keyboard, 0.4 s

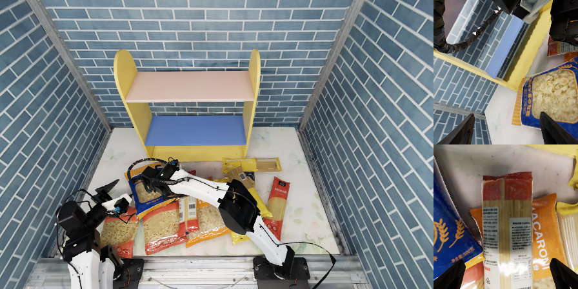R -139 777 400, 13 90 42, 97 -19 11, 92. L -353 692 357, 40 18 90, 47 80 -37, 74. Camera 881, 0 77 64, 100 0 0

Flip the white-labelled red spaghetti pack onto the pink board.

R> d8 f35 l1
